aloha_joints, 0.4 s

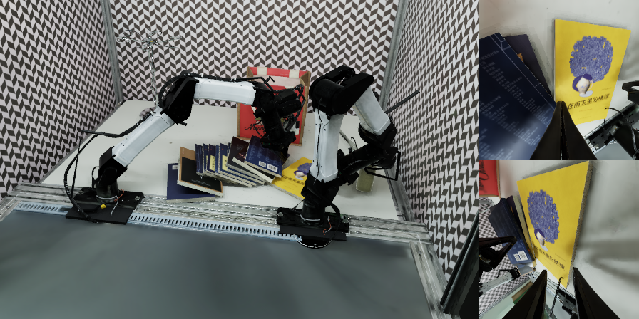R joints -50 87 38 -64 -38 -32, 164 -336 44, 27 64 -72, -34 -64 -69, 35. L joints -65 141 129 -56 2 -35, 239 -207 60, 10 -33 -94, -51 -82 24, 0. Camera -891 -226 733, 84 13 -52, 15 -99 1
[-1.131, 2.466, 2.245, -0.985, 0.037, -0.604, 0.00, -0.877, 1.514, 0.658, -1.118, -0.672, -0.551, 0.37]

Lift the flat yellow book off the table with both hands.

[-1.138, 2.480, 2.257, -1.005, 0.049, -0.607, 0.00, -0.903, 1.549, 0.683, -1.218, -0.664, -0.591, 0.36]
